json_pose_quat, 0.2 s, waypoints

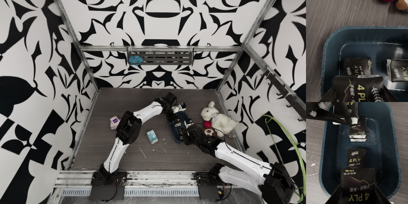R 236 -167 106, 61 16 -78, 26 -97 1, 37. L 378 -106 99, 13 -53 -84, -96 -26 1, 53. Camera -124 64 897, 62 -1 -78, 0 -100 1
{"right": {"position": [0.236, -0.167, 0.106], "rotation": [0.040, -0.935, -0.124, -0.331], "gripper": 0.037}, "left": {"position": [0.378, -0.106, 0.099], "rotation": [0.179, 0.763, -0.580, 0.224], "gripper": 0.053}}

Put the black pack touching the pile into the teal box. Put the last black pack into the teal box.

{"right": {"gripper": 0.032}, "left": {"position": [0.383, -0.121, 0.094], "rotation": [0.181, 0.762, -0.580, 0.226], "gripper": 0.048}}
